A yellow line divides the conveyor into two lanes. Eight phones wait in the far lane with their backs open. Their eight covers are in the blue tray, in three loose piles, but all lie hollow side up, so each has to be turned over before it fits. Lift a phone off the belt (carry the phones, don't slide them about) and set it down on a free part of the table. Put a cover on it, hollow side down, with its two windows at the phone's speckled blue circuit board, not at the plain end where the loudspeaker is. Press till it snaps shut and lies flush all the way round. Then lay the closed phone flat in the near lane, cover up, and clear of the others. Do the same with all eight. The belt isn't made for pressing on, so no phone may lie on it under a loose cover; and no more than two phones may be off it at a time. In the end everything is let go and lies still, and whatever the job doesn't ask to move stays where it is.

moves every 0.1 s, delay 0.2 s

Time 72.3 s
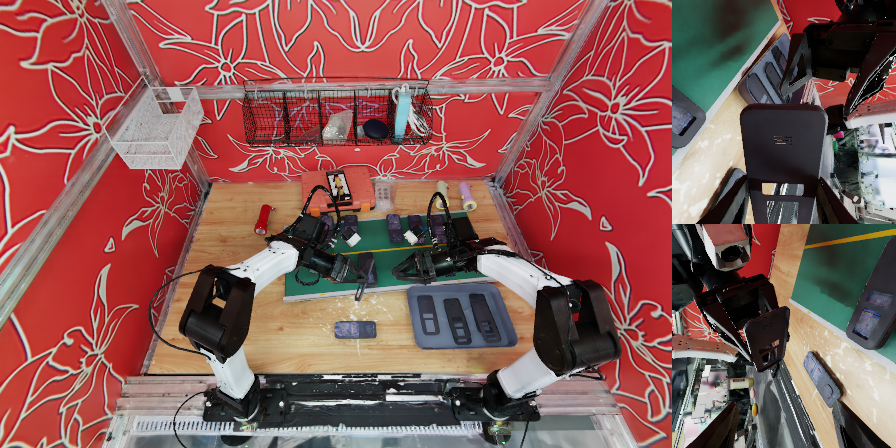C552 R535678341409542491536587534069 L511683338586544475529416454047

R541525467499484470500 L490525477511519520490
R538521473500486471500 L491524480511518520490
R538516479502487473500 L491523481511518520490
R538512482504488474500 L490524482511517520490
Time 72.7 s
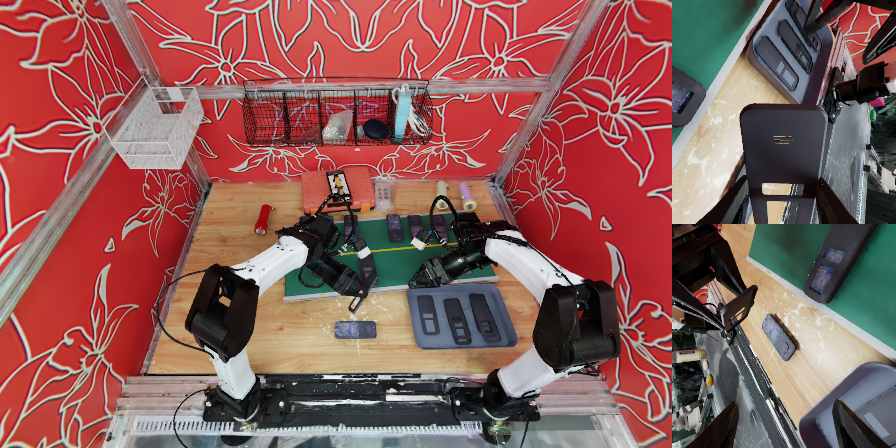C552 R546682336428567483553569549069 L510686332572563470534431436047

R538509484505488474500 L490523483511517520490
R538509484506489474500 L489521484511517521490
R538508485505489474500 L490519485512517520490
R537509485505489474500 L490518486512516520490
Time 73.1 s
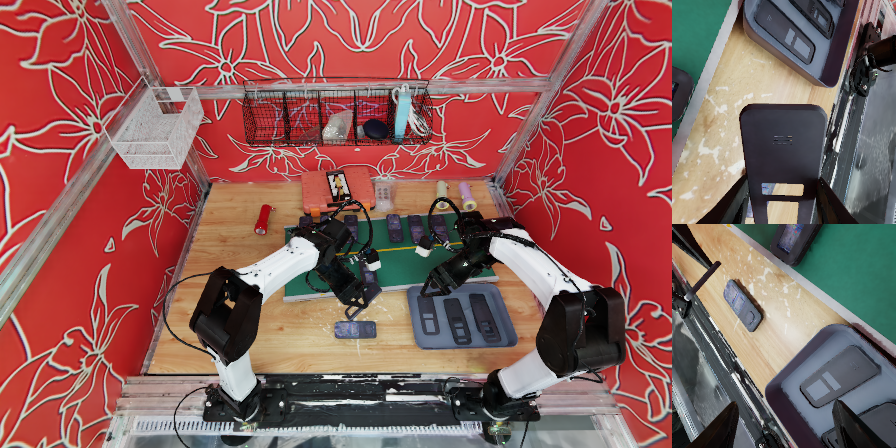C552 R556684334447584485561550562069 L509690328554579471533448421047

R535509485504490476500 L489518486512516521490
R533509485503491477500 L488517487513516521490
R529510484501492479500 L488514489514516520490
R526512483499493481500 L488514491514516520490
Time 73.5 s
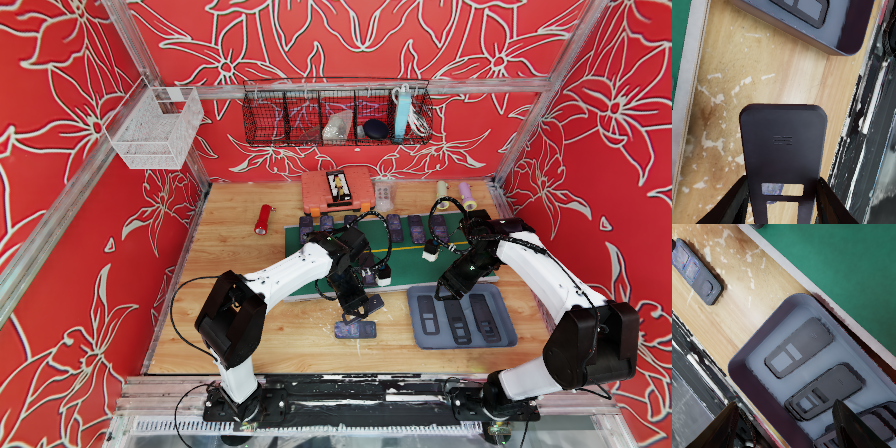C552 R565684334468594493563527573069 L509694324535591478526467409047

R522512483498494484500 L487512493514516520490
R520511484498495486500 L488511494514516521490
R517509486498495488500 L488511496513515520490
R515509488498496489500 L487512496512514520490
